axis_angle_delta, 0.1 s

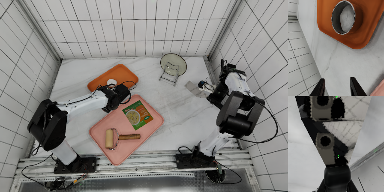R 304 -451 98, 4 -9 -100, 73 -68 9, 28. L 313 193 113, 49 52 -71, -42 -57 -71, 36. Camera -103 -25 847, 52 -3 -86, -4 -100 1

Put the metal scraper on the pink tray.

right position: -0.6 3.6 0.7; rotation: -0.08 -0.47 0.88 6.3; gripper: 0.9
left position: 2.1 3.5 3.1; rotation: 0.25 -0.77 0.58 2.4; gripper: 3.7
